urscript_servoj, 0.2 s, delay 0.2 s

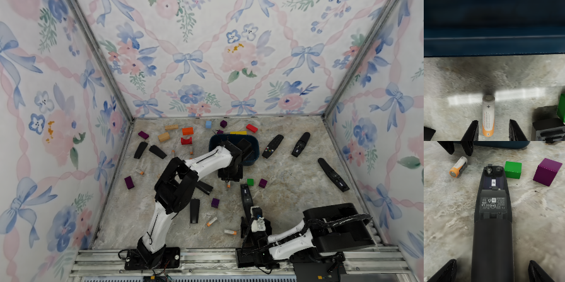R joints 95 99 31 -21 61 88, 128 -85 15, 87 7 -50, 8 -100 0, 64. L joints -47 124 98 -58 -3 -40, 306 -13 41, 11 -5 -99, -13 -99 4, 30. Camera -118 68 882, 61 0 -80, -3 -100 -2
servoj([1.6529, 1.7285, 0.5441, -0.3664, 1.0572, 1.5407]) # right
rq_move(85) # right
servoj([-0.8200, 2.1608, 1.7170, -1.0076, -0.0559, -0.7054]) # left
rq_move(175) # left

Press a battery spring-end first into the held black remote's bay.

rq_move(83) # right
servoj([-0.8200, 2.1821, 1.6790, -0.9774, -0.0644, -0.6956]) # left
rq_move(177) # left
